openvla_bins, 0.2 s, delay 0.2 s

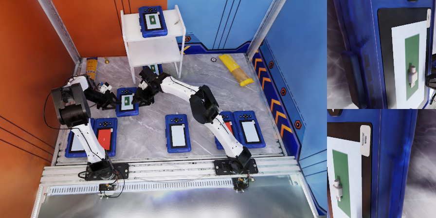R -147 -30 1004, -65 50 57, 75 32 58, 41. L -252 -22 988, 69 32 65, 71 -47 -53, 42. Camera 912, 0 -50 -87

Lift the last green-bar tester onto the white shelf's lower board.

128 128 128 128 128 128 107 128 128 128 129 128 128 109
